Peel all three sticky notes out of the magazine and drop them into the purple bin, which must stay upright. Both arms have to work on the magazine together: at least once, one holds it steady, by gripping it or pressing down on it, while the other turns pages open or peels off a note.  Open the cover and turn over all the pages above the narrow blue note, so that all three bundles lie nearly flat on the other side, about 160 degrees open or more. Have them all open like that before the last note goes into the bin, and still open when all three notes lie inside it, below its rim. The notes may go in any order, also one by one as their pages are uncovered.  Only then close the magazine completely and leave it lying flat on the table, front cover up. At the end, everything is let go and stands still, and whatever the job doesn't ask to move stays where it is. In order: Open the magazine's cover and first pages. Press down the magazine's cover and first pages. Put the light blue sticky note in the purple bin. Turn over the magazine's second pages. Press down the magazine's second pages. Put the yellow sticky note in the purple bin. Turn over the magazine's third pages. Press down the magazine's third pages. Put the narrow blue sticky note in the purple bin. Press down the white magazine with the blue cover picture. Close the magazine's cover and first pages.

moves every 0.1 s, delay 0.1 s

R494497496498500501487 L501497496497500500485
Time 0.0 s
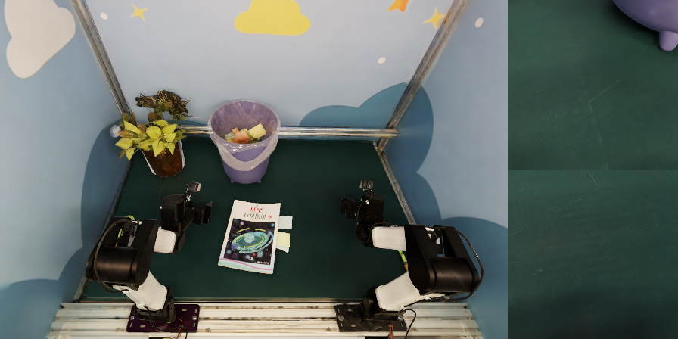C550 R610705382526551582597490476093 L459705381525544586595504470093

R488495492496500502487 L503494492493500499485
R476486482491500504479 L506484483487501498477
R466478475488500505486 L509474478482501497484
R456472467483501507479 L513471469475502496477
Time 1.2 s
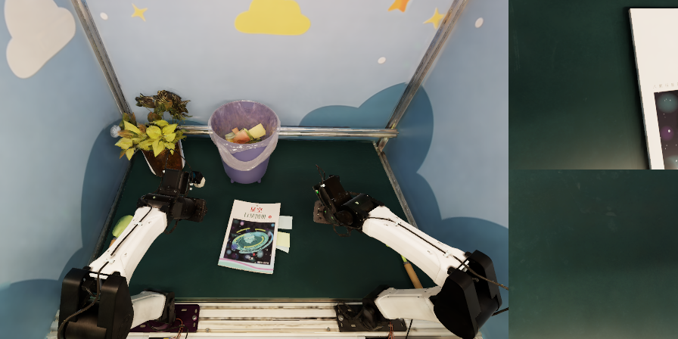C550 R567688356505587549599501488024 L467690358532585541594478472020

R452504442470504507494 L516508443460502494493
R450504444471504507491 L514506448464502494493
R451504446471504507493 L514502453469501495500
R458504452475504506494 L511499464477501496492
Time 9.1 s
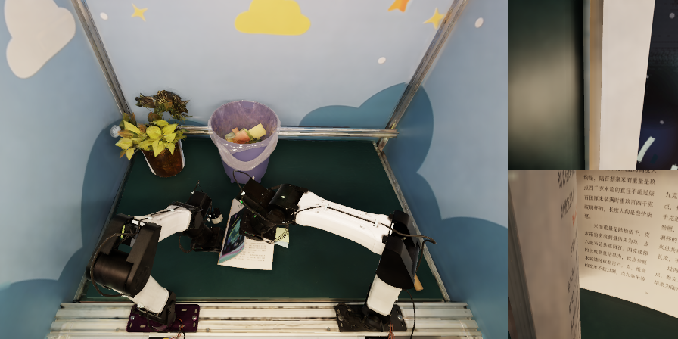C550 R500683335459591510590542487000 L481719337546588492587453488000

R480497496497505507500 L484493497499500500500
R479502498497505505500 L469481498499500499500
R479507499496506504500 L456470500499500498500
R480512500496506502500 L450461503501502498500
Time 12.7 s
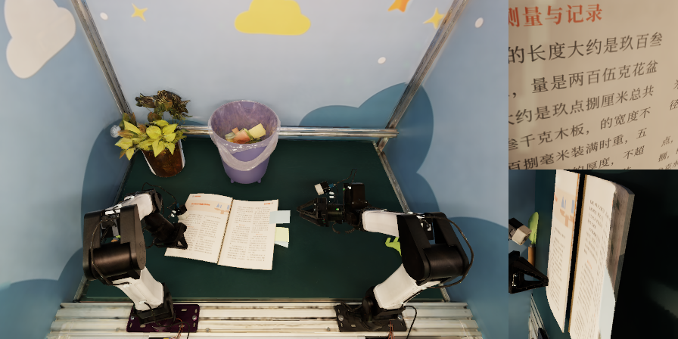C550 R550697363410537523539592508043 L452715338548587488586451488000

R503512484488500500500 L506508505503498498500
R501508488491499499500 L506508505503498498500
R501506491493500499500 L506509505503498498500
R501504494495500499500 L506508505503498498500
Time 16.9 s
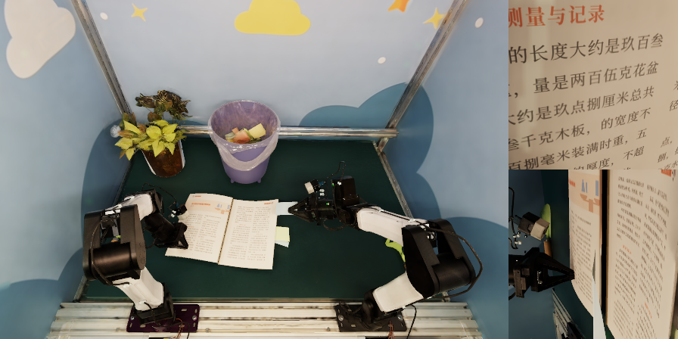C550 R539690360410540518540592495001 L452715338549587489586450490000

R499490505504500500500 L504508504
R499492504504500500500 L504508504
R500496502 L504508504
L504508504
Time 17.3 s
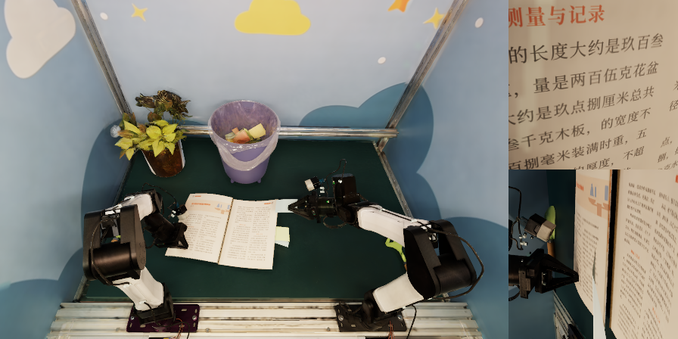C550 R539687361410539519539592498001 L452715338549587489586450490000

L504508504
L504508504
L504508504
R500493502504501497500 L504508504
R500484503509502495500 L504508504
R500466507519504490500 L504508504
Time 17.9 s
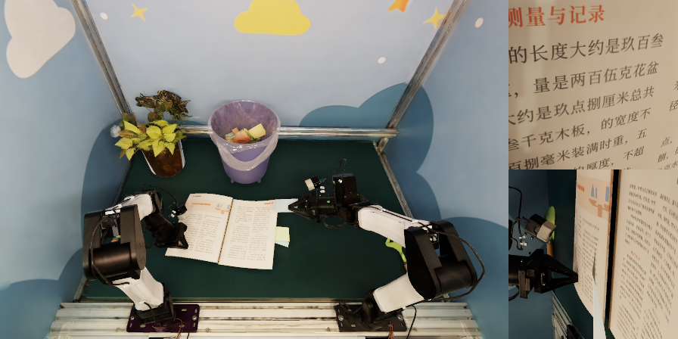C550 R539686362411540521541591501001 L452715338549587489586450490000

R500452509527505486500 L504508504
R499442513534506482500 L504508504
R500441516537508478500 L504508504
R499449521536510477500 L504508504
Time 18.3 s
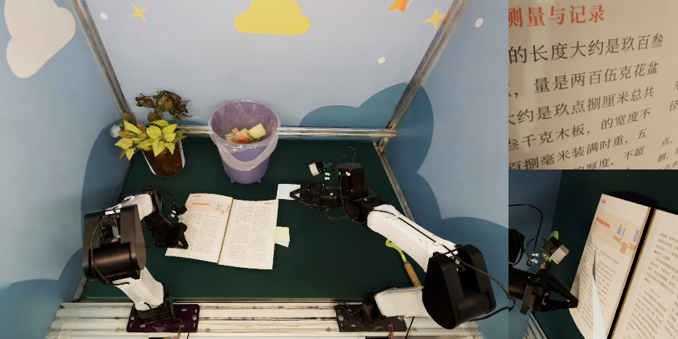C550 R538664365416539538552580531001 L452715338549587489586450490000

R499457524535511476500 L504508504
R498462529536513475500 L504508504
R497461533538513475500 L504508504
R495458538541513475500 L504508504
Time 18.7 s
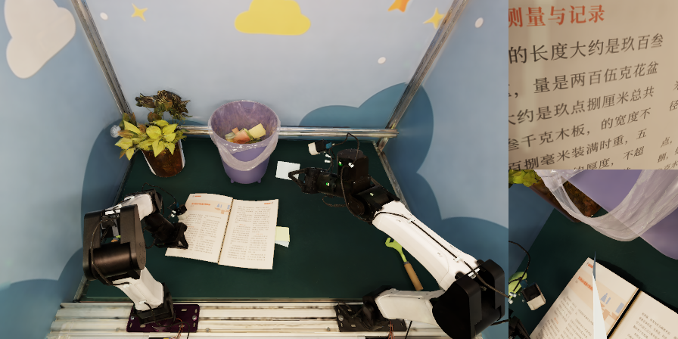C550 R534647370427536558568551553001 L452715338549587489586450490000

R493457543542513476500 L504508504
R489463548537513479500 L504508504
R486465549533511482500 L504508504
R480472554524509486500 L504508504
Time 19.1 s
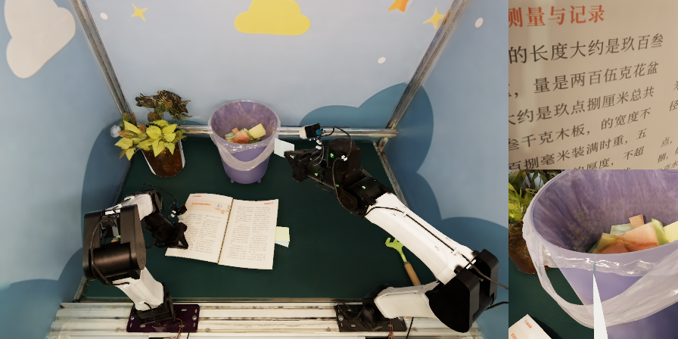C550 R530637379438527573578517560001 L452715338549587489586450490000

R475479556516507489500 L504508504
R466493561506505492500 L504508504
R461507563499504493500 L504508504
R459521562492503493500 L504508504
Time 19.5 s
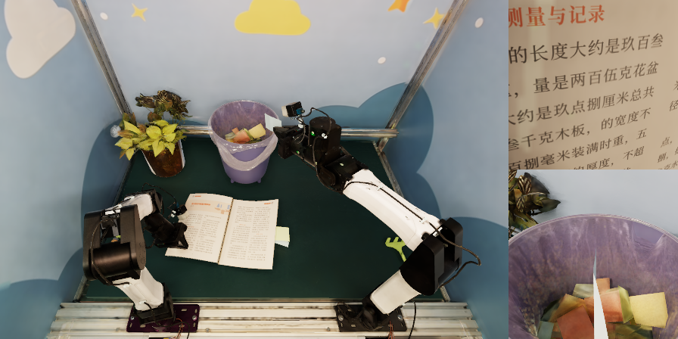C550 R520628400444520580582498557001 L452715338549587489586450490000

R460533559488502493500 L504508504
R467537547486502494500 L504508504
R473538537486502494500 L504508504
R484534520488501496500 L504508504
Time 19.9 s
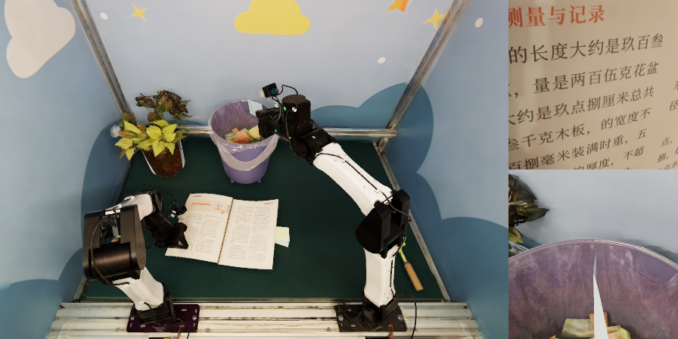C550 R508632418446528579582498557001 L452715338549587489586450490000

R492528509490501497500 L504508504
R496525502492501498500 L504508504
R496518503494502499500 L504508504
R495516504496502500500 L504508504
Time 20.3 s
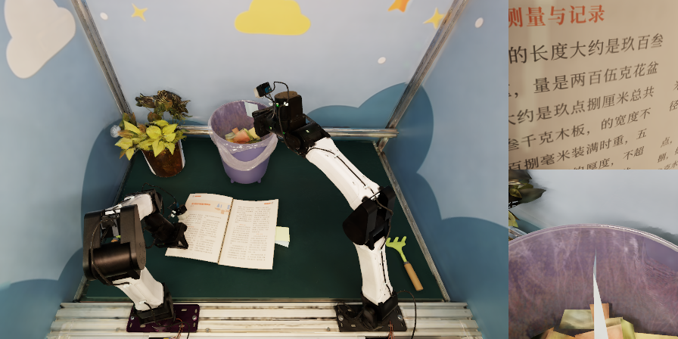C550 R508635419447534578582498557001 L452715338549587489586450490000

R495516505496501500500 L504508504
R495517504496501500500 L504508504
R496514504497501500500 L504508504
R498506501 L504508504
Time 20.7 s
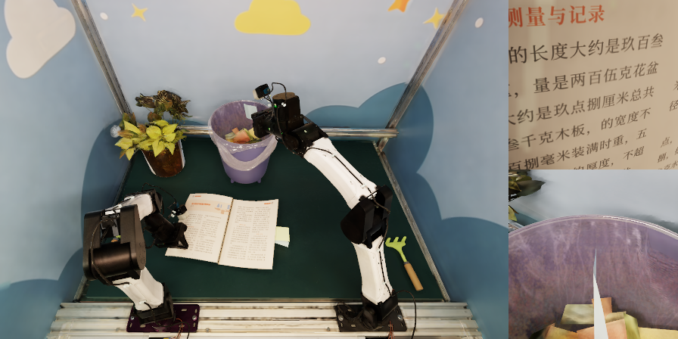C550 R507638420447536577582500557001 L452715338549587489586450490000

L504508504
R501495500 L504508504
R501495500 L504508504
R501495500 L504508504
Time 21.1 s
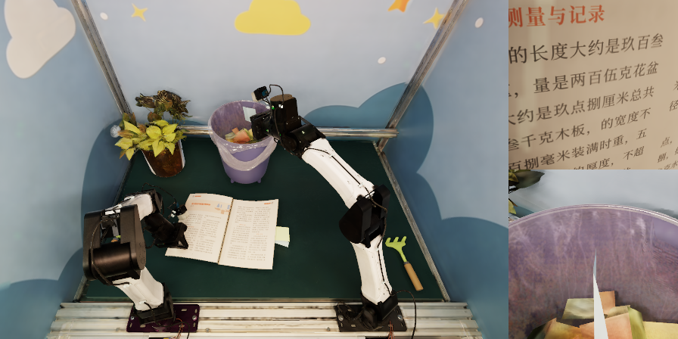C550 R506640420448538577583501556001 L452715338549587489586450490000

R501495500 L504508504
R501495500 L504508504
R501495500 L504508504
R501495500 L504508504
R501496500 L504508504
R501496500 L504508504
R501496500501500500530 L504508504
R501496500501500500530 L504508504
R501497500501500500520 L504508504
R501496500 L504508504
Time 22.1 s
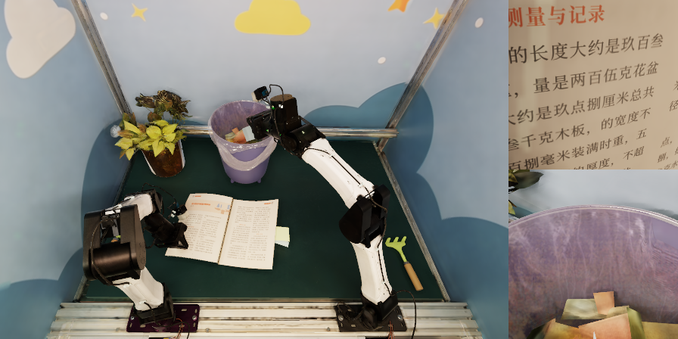C550 R506640420448537577583501556030 L452715338549587489586450490000

R501496500 L504508504
R501497500 L504508504
R501497499 L504508504
R501497500 L504508504
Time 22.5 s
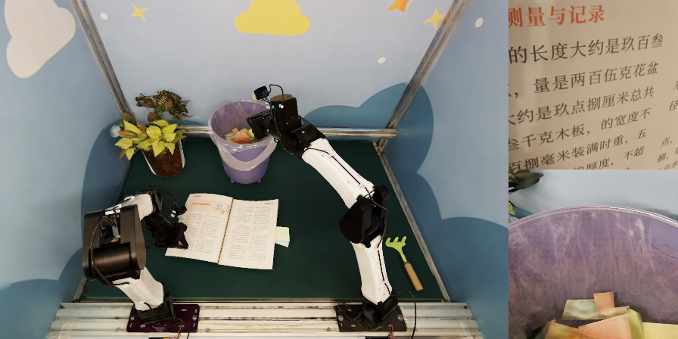C550 R506640420448537577583501556030 L452715338549587489586450490000

R504496495 L504508504
R508494491 L504508504
R520490476500500500496 L504508504
R531485463 L504508504
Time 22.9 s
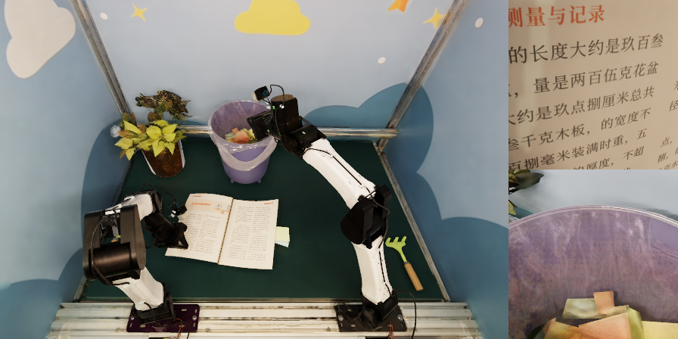C550 R507640419448537577583501556029 L452715338549587489586450490000

R540482448500499500495 L504508504
R545477442501499500500 L504508504
R544487439501499500495 L504508504
R539501439499499500500 L504508504
